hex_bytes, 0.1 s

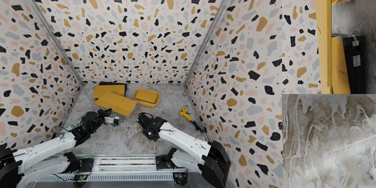R 72 693 216, -2 99 15, 84 10 -54, 0. L -211 619 362, 36 34 87, -13 94 -31, 1. Camera 791, 1 77 64, 100 -2 0

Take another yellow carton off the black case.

800800800800800800FFF8FF8947B57ED857828FFF
